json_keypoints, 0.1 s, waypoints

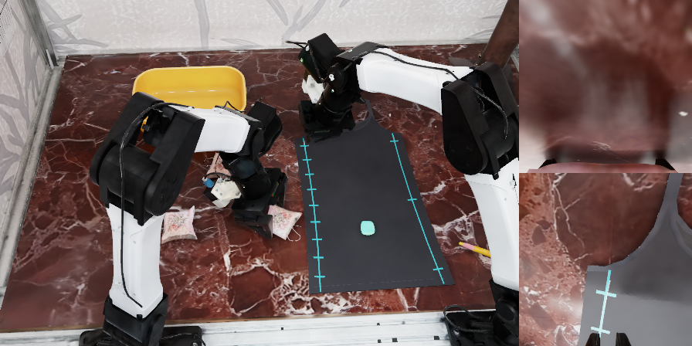R 410 -22 51, 19 21 -96, 19 -97 -17, 13. L 240 74 15, -15 -34 -93, 92 -40 -1, 63. Camera -315 130 883, 61 -3 -79, -5 -100 0
{"right": {"points": [387.8, -46.8, 166.3, 407.2, -5.9, 54.0, 413.4, -37.4, 48.3]}, "left": {"points": [258.7, 114.8, 125.8, 278.4, 57.5, 14.2, 201.8, 90.6, 14.8]}}

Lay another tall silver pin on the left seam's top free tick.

{"right": {"points": [330.5, -49.5, 176.8, 365.0, 4.9, 74.4, 376.9, -24.1, 68.0]}, "left": {"points": [258.1, 114.9, 126.1, 269.2, 62.2, 14.4, 212.2, 86.5, 14.5]}}
